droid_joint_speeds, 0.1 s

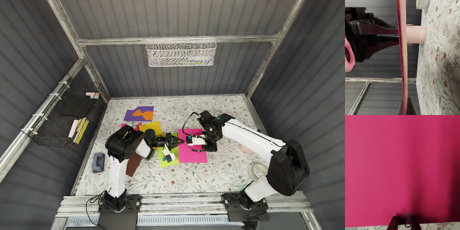R joints 31 91 69 -64 -7 -53, 237 -132 118, -1 14 -99, 100 -7 -2, 16. L joints -27 124 39 84 63 89, 287 -12 104, -1 -100 -1, -3 1 -100, 1. Camera -79 23 821, 62 2 -79, -1 -100 -3

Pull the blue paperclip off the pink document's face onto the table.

[0.00, 0.02, -0.09, 0.11, 0.00, -0.01, 0.82, 0.00, 0.00, 0.00, 0.00, 0.00, 0.00, 1.00]
